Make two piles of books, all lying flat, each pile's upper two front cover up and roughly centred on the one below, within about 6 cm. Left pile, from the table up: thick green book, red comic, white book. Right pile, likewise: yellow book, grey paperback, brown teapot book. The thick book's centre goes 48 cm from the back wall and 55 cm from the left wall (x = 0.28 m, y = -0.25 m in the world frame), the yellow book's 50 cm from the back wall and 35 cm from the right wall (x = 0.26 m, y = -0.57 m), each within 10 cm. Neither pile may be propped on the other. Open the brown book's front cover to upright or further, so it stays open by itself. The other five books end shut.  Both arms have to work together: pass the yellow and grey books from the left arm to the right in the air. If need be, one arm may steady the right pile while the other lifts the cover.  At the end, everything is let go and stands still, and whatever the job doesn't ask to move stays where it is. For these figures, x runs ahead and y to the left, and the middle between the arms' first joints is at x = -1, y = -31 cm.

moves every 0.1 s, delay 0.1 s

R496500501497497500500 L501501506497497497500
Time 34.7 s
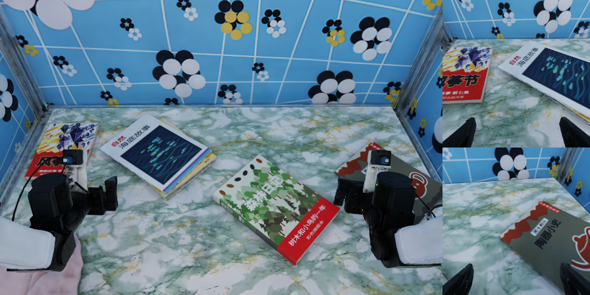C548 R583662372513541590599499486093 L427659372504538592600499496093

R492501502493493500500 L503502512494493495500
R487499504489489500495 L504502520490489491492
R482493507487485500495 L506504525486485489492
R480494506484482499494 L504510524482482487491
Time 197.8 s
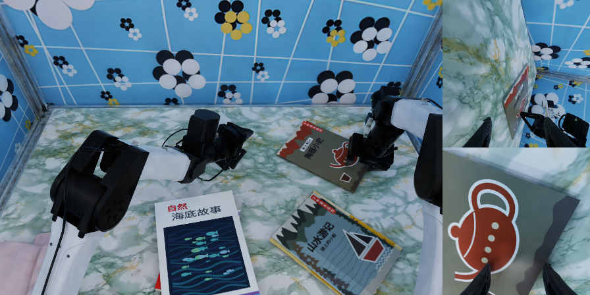C548 R592678398498598522596508473056 L518663407568539562528408527058

R453516509495494505500
R451517509494494505500
R457517507494495504500
R455517506495495504500
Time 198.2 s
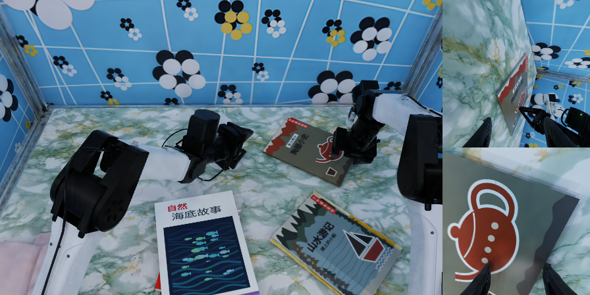C548 R583678403497598522597508477056 L518663407568539562528408527058

R458518502494495504500
R460518502494495504500
R463518501494495504500
R466518498494496504500
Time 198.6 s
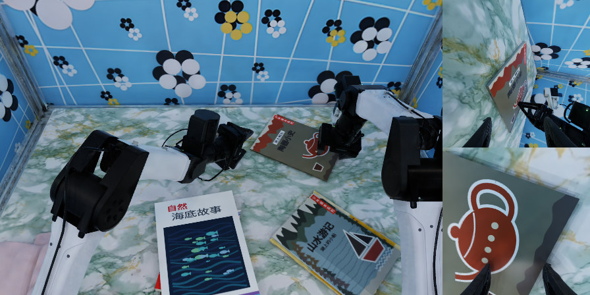C548 R574678408496598522598508481056 L518663407568539562528408527058

R469519497494496504500
R471519496494496504500
R471519496494496504500
R471519496495496504500
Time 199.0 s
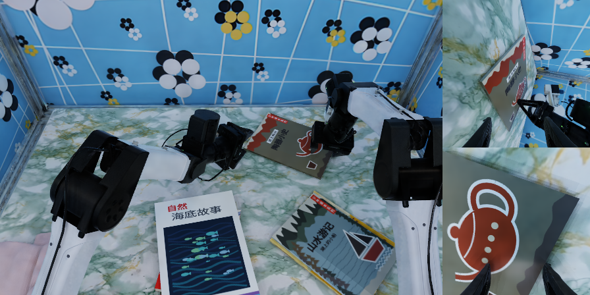C548 R571678409496598521598508482056 L518663407568539562528408527058

R476516496495497504500
R480514496496498504500
R482514495496498504500
R482514495496498504500
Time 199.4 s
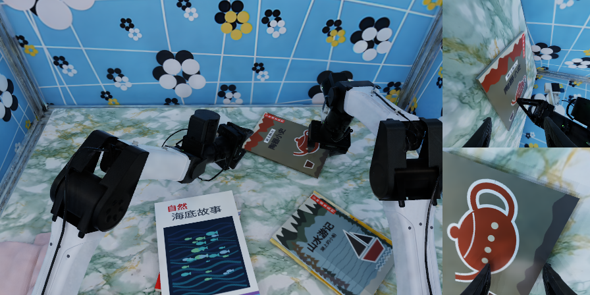C548 R570678410496598521598507483056 L518663407568539562528408527058

R482514495496498504500
R482514495496498504500
R482514495496498504500
R482514495496498504500
R483514495496498504500
R482514495496498504500
R489501497498499503500 L503500496500498500500
R495489498500500502500 L507500492500496501500
R495475498500500502504 L508500489500494500500
R496462497 L511500485500494500500
R497455498 L508498488500495499500
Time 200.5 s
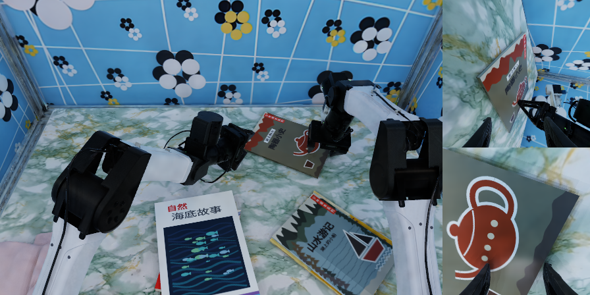C548 R570677409496598520598507483058 L519664405565540564529409528058

R497454499 L503495495501496499500
R497468495501495501500 L498494500501496498500
R496478493500491500500 L497494500501497498500
R495486491501484499507 L497495500501498498500
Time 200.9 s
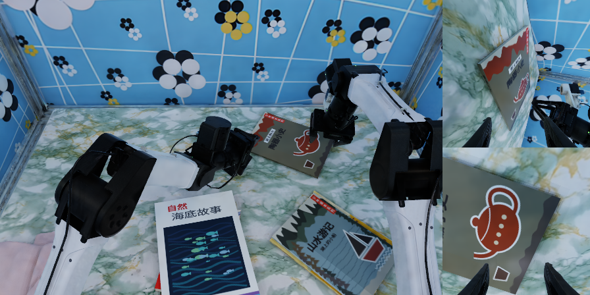C548 R570669409496598519599507485059 L522664403564541565529409529058

R494486492502478499507 L497495500
R493485493504474499507 L498496500
R492480498507472499500 L499497500
R492477499509472499506
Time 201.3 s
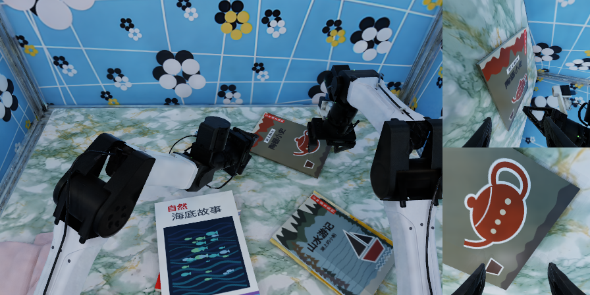C548 R569672404494599514600505505069 L521663403564539566527408529058

R492477501509471499500
R491478502509471499506
R491480502509470499500
R490481499508470499506
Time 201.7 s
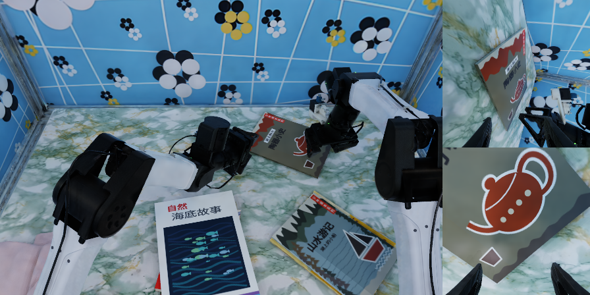C548 R569672403493599514595502531076 L521663403564539567527408529058

R490481499508470500500
R489479500508470500506
R489480500508470500500
R489480499508470500506
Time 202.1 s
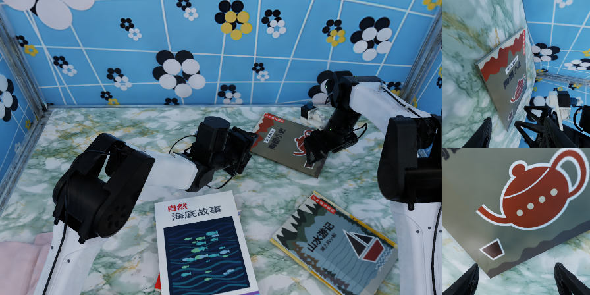C548 R568673401491599513583500555083 L521663403564539567527408529058

R488481498508470500500
R488481498508470500506
R488481498508470500500
R488481499508473500505
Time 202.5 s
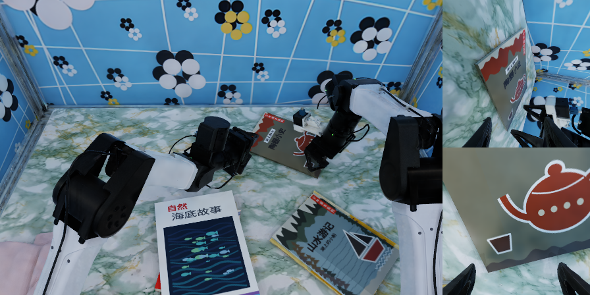C548 R567674398489599512566498575090 L521663403564539567527408529058

R489481500507476500500
R490480502506483501500
R491479503506489502500
R492479503505494503500
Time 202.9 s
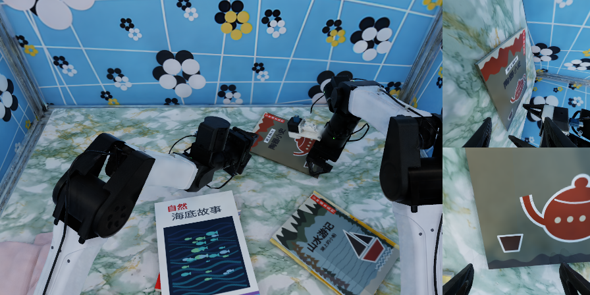C548 R566674397489599511551496586093 L521663403564539567527408529058

R492479503505496503500
R493479503505497503500
R493479503505497503500
R493482503504498503500
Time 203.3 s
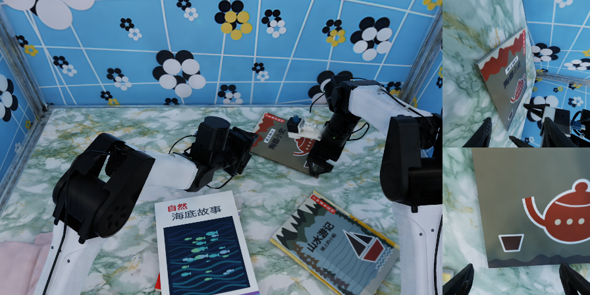C548 R565672398488598513549495587093 L521663403564539567527408529058

R495489501502499502500
R497497500
hold
R500502500
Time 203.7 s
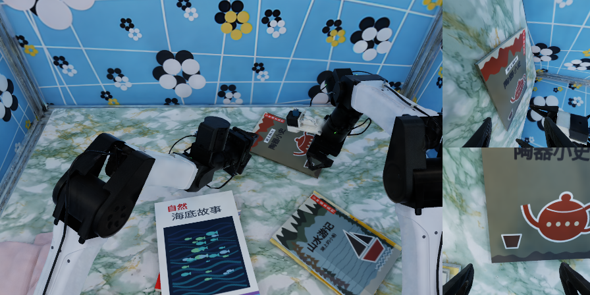C548 R564669398486598515548493587093 L521663403564539567527408529058

R501502500
hold
hold
R501502501
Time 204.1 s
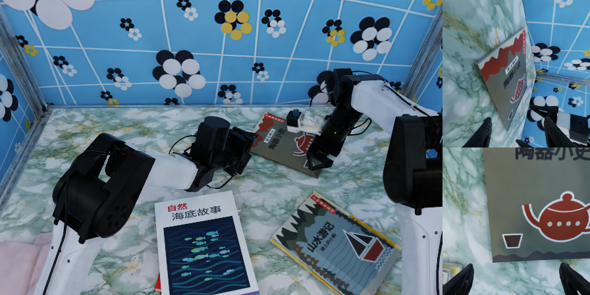C548 R564668398486598515548494587093 L521663403564539567527408529058

R501503501
R501504500
R501504499
R501505499
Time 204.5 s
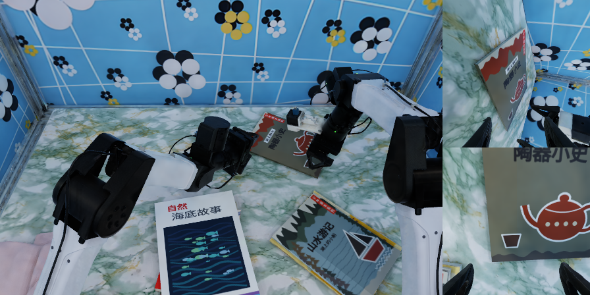C548 R564668399486598515548493587093 L521663403564539567527408529058

R501504499
R501504499
R501504499
R501504499
R500504499
R501503499
R501501500
hold
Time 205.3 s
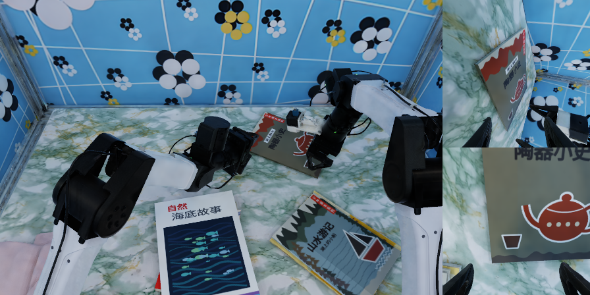C548 R564669398486598515548494587093 L521663403564539566527408529058

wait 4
R499512501 L500505503
R497523501 L501510506
R498530501 L503515507
R498531501 L505519507
R499523502 L506523509
R499516502501500500500 L506526509
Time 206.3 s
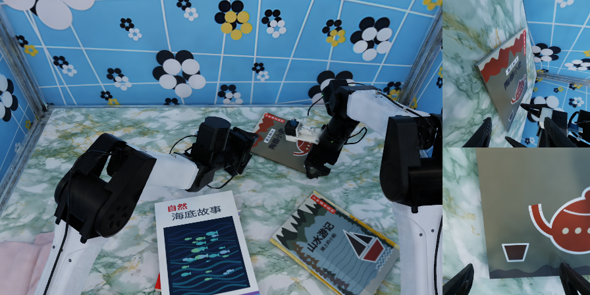C548 R564678397486598512548496588093 L521665404564540566527408529058

R502509507501501499500 L507522510
R505508510502501499500 L508516510
R507508513 L509512510
R506508510 L507509508
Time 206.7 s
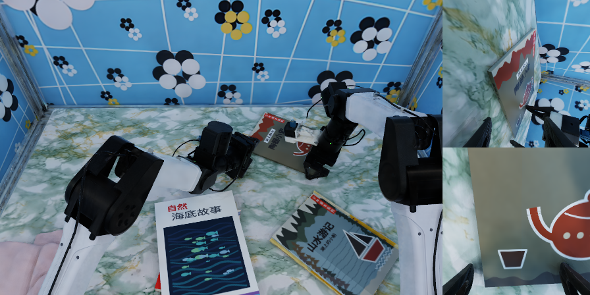C548 R564679399486598514548495587093 L523669405563540566528408529058

R506508509 L506510508
R507508506 L505513507
R507508505 L505516506500500500500
R506508502 L504519505499500501500
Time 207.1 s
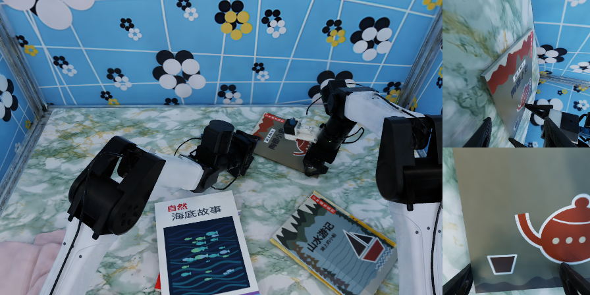C548 R564679401486598515548494587093 L524669407564539566527408529058

R506508502 L503518504
R506508502 L503517504
R506508502 L503517503498500501500
R506508502 L502517503
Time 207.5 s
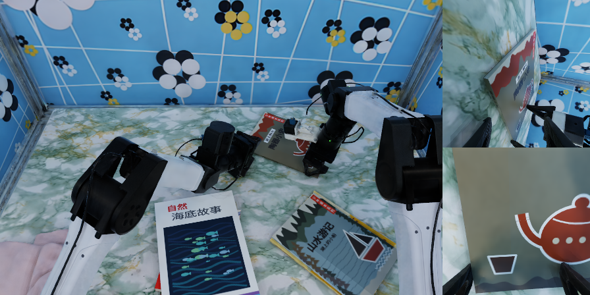C548 R564679401486598515548494587093 L524671407564540566527408529058

R506508502 L502516502
R506507501 L501516502
R505507501 L502516502
R506507501 L502516502
R505507501 L502516502
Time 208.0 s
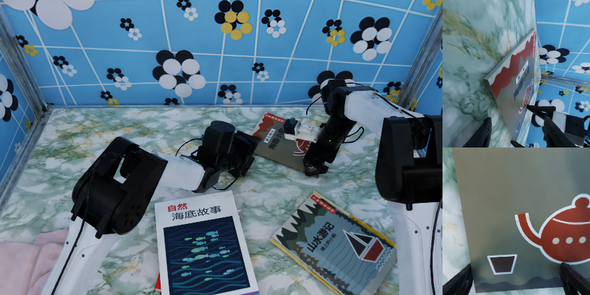C548 R564679401486598515548494587093 L524671408564540566527408529058

R505507501 L501515501
R506507501 L499511500
R506507501 L499511498
R505507501 L498511498
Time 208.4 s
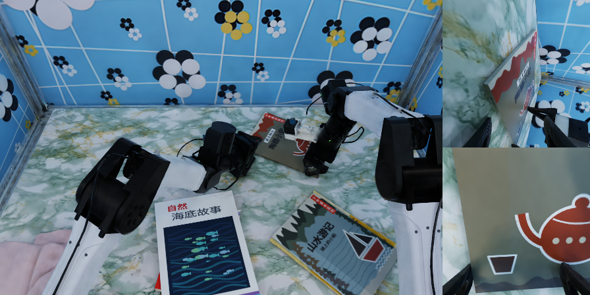C548 R564679401486598515548494587093 L525672408564539566527408528058

R505507501 L499511498
R505507501 L498511498497500502500
R505507502 L498510497497500502500
R506516495496501498500 L498510497497500502500
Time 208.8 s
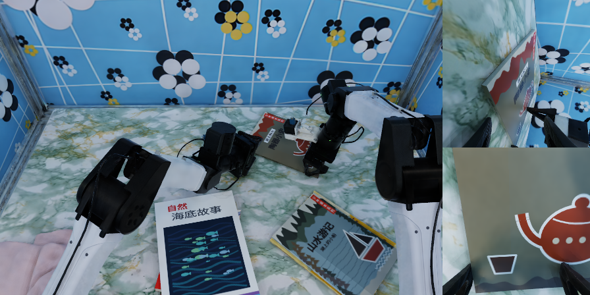C548 R564679401486598515548494587093 L525672409564538567527408528058

R506524490494501498500 L498510497497500502500
R506525489493501498500 L498510497497500502500
R505530483491501498495 L498510497497500502500
R505533479489501498495 L498510497497500502500
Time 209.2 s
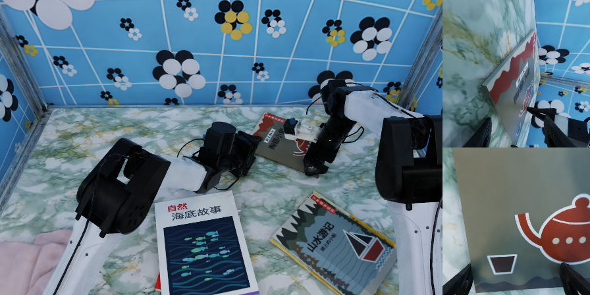C548 R564679401486598514548494587093 L525672409564538567526408528058

R505536476488501498500 L498509497497500502500
R505538474487501498500 L498509497497500502500
R505540472486501498500 L498510497497500502500
R505540472486501498500 L498510497497500502500
R505542469485501498492 L498510497497500502500
R505544467484501498492 L498510497497500502500
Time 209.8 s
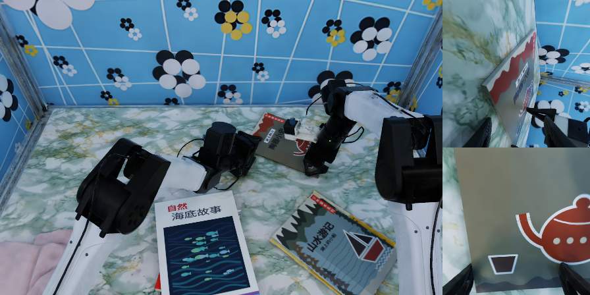C548 R564679401486598514548494588090 L525672409564538567526408528058

R506546466483502497494 L498510497497500502500
R506547465482502497500 L498510497497500502500
R506547466482502497493 L498510497497500502500
R506547467483502498493 L498510497497500502500
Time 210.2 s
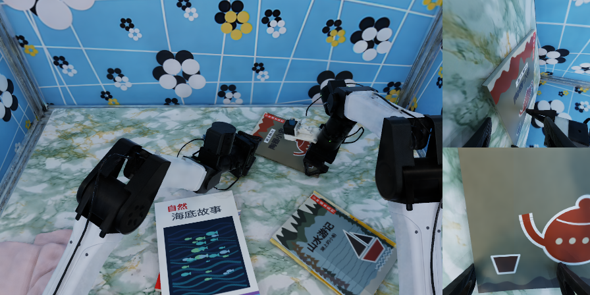C548 R564679401485598514547495588085 L525672409564538567526408528058

R506547467483502498494 L498510497497500502500
R506547468483502498500 L498510497497500502500
R507547468483502497500 L498510497497500502500
R507547468483502497500 L498509497497500502500
R507547468483502497507 L498510497497500502500
R507547468483502498500 L498509497497500502500
R507547468483502498500 L498510497497500502500
R507547468483502498500 L498510497497500502500
R507547468483502497500 L498510497497500502500
R507547468483502497500 L498510497497500502500
R507547468483502497500 L498509497497500502500
R507547468483502498500 L498510497497500502500
R507545470482502499504 L498510496497500502500
R507544472481502499500 L498510496497500502500
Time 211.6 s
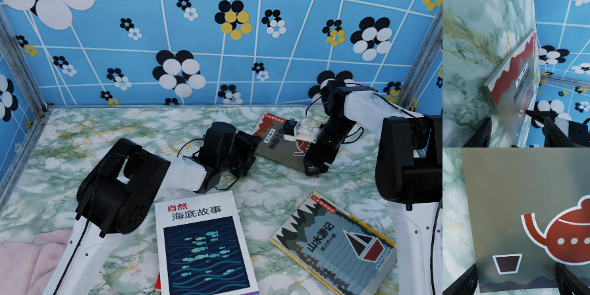C548 R563679400485598513547496588082 L525672409564538567526408528058

R507543474479502500490 L498510497497500502500
R508542476479503501493 L498510497497500502500
R509542478480503502492 L498510497497500502500
R510541480481503502494 L498510497497500502500
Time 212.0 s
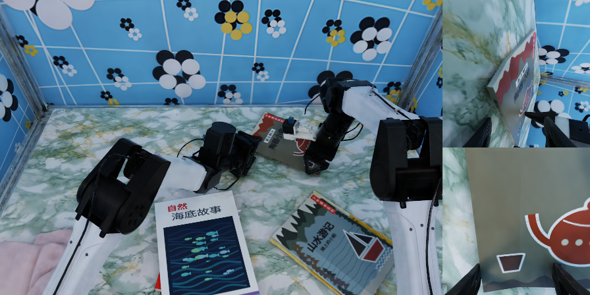C548 R563678400484599506547502588076 L525672409564538567526408528058

R510542480483503501495 L498509497497500502500
R510543481486503500500 L498510497497500502500
R510544481487503499500 L498510497497500502500
R510544481488503499500 L498510497497500502500
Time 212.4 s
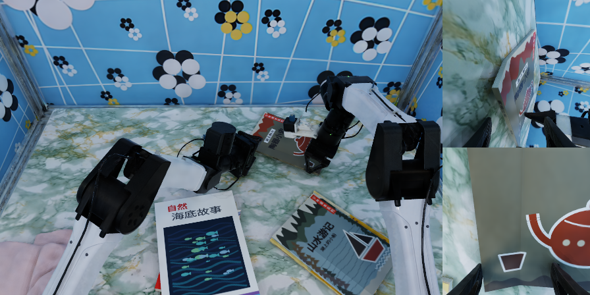C548 R563677400482598501547508588073 L525672409564538567526408528058

R510544481488503498507 L498509497497500502500
R510544481488503498500 L498510497497500502500
R510544481488503498500 L498509497497500502500
R510544481488503498500 L498510497497500502500
R510544480488503498504 L501509500497500502500
R510544479488503498500 L504508504497500502500
R509545478488503498500 L507508507497500502500
R509545478487503498500 L508508508497499502500
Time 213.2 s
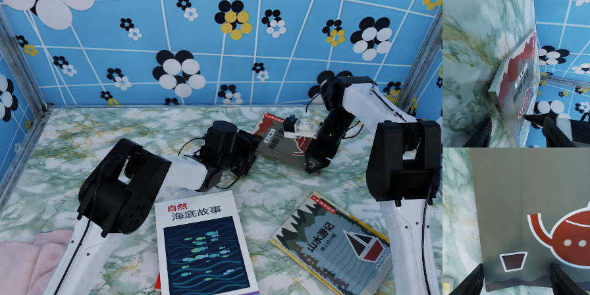C548 R563677399481598501547508588070 L526672411564538567527408528058

R508545475486503498505 L510508510497499502500
R507545473484503499500 L513508512497499502500
R507545472484503499500 L513508510497499502500
R507545472484503499500 L511509507497500502500
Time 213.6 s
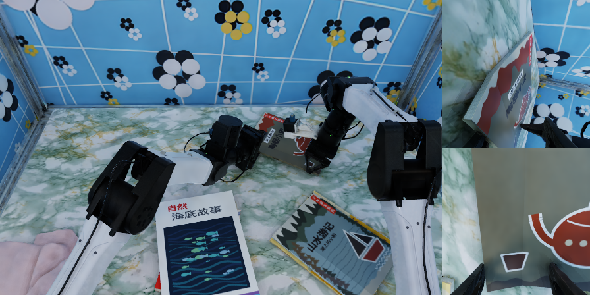C548 R563677400480598502547508588067 L529672416563539567527408528058

R504532479489502499500 L509508502
R501520486494500500500 L508507499
R499508492498500500500 L507506497499501501500
R498494492499499500514 L506503497500501500496
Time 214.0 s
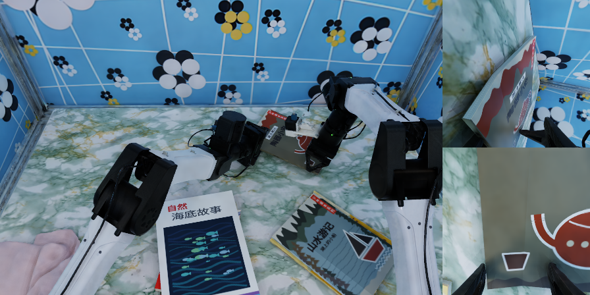C548 R563677400479598504549507587067 L530672418563540567527408529058

R497480492500499500506 L506500497
R497477492 L506499497
R497464494501500499504 L506499496501501499487
R497449493501500499505 L505500495502501498487
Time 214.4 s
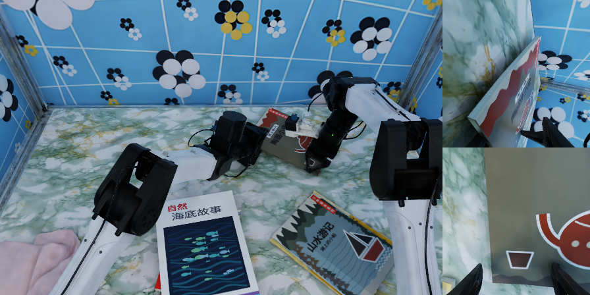C548 R563676399479598502549509587076 L530673418563541567528409530049

R496446494 L505497495503501497493
R504443492504501500500 L505494495505501495479
R511445487504503500500 L504494494505501495479
R515444486506504500500 L504489495507501494489
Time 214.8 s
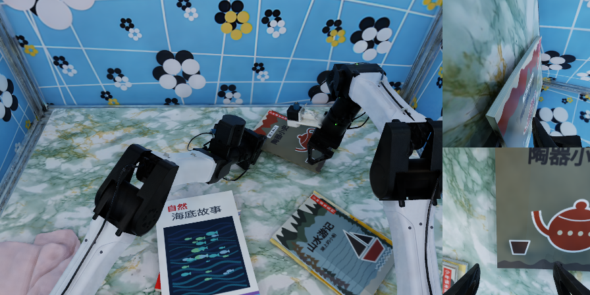C548 R564667399479598504549507587079 L530676417563540567527408530021

R517442488508504500500 L505483497508500492478
R514447488508504500500 L504485497507500493478
R509455490507503500500 L504486496506501494491
R506463489505502500500 L504489495506502497500
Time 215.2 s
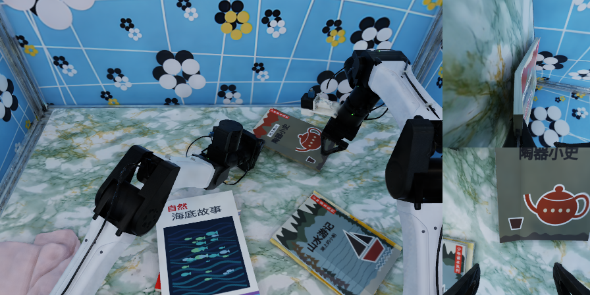C548 R570655397479597510553502585079 L530674417564533570521405525004

R504467491505501500500 L503490495505502498500
R504470491504501500500 L503491496505502498500
R505467490505502500500 L503488496504502498496
R506463489506502500500 L504484496504502498496
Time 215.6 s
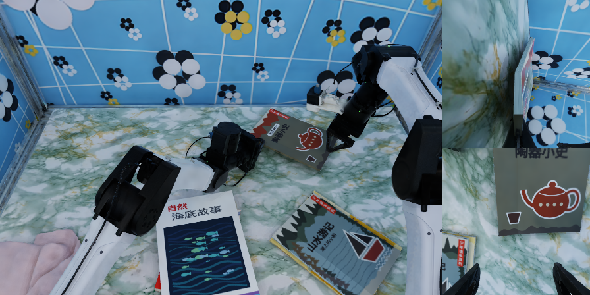C548 R572652397480597512555501584079 L530673417565529570519404523004

R504465489505501500500 L503485496504502498496
R501468492505501500500 L504485496504502499496
R499474493504500500500 L504486496504502499496
R497477494504500500500 L504486496503502499496
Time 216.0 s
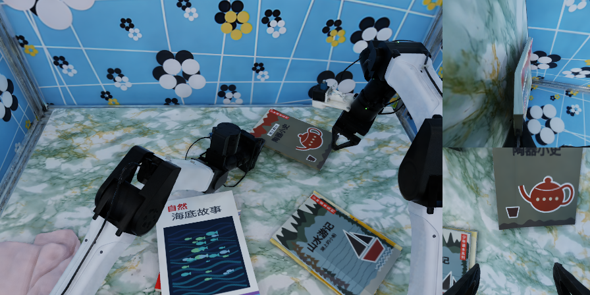C548 R573649395480597513556500583079 L530673417565528571518404522004

R497477494504500500500 L504486496503502499496
R497477494504500500500 L504486496503502499496
R497479495504500500500 L504487496503502500496
R498486496 L504488497
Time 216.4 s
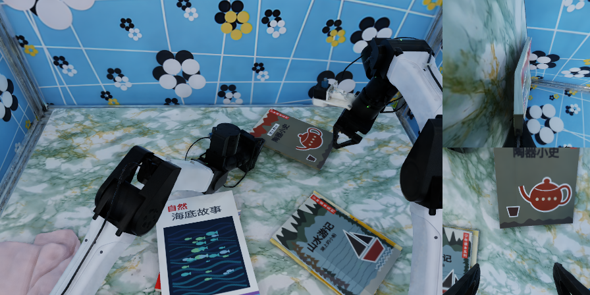C548 R573645395480597516556497583079 L529673417565527571517404521004

R499495498 L504488497
R499503499 L504488498
R499506500 L504488498
R500506500 L504488499
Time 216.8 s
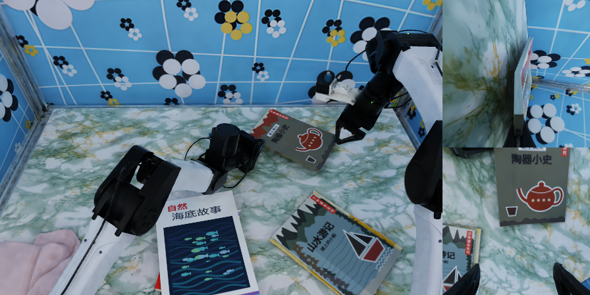C548 R573642394480596518556496583079 L529673416565529571519404522004

R500505501 L504488500
R500503502 L504489500502501498496
R500502502 L504491500
R500502502 L503492500
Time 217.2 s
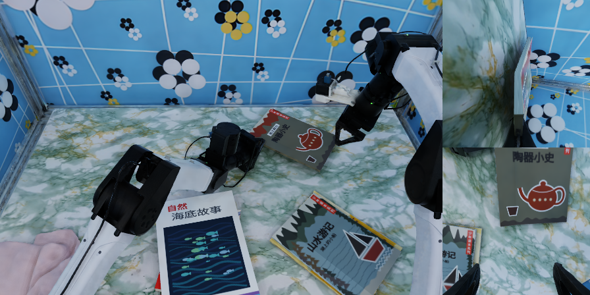C548 R573643394480596517556497583079 L529672416565528571519404521004

R500502502 L503493500
R500502502 L502493501
R500502502 L502494501
R500502502 L501494501
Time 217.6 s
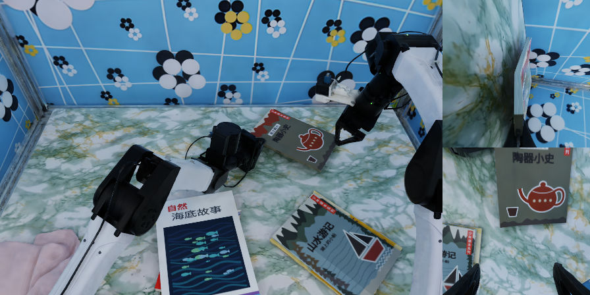C548 R573643394480596517556497583079 L530672416565528570519404521004

R500502502 L501494501
R500501502 L501495501
L501495501
L500495502
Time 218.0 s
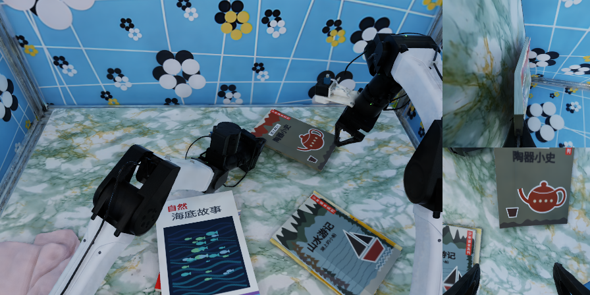C548 R573644394480597516556498583079 L530672415566528570519404521004

L500496502
L500496501
L500497502
L500497502
L500497502
L500497501
L499498501
